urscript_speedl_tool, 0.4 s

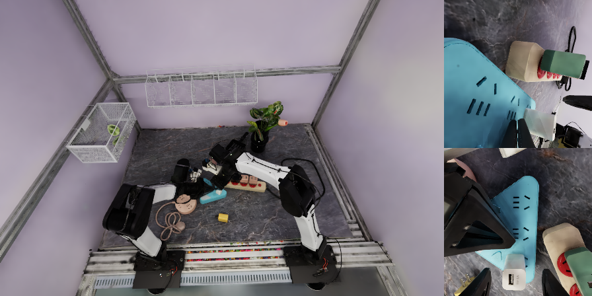R -44 787 406, -35 94 1, 55 19 81, 51. L -82 829 399, 79 58 21, 56 -82 13, 0. Camera 876, -3 78 62, 100 3 0

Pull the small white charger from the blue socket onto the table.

speedl(in_tool([-0.011, 0.000, 0.037, -0.01, 0.00, 0.00]), a=5) # right
rq_move(112) # right
speedl(in_tool([0.000, 0.000, 0.000, 0.00, 0.00, 0.00]), a=5) # left
rq_move(255) # left
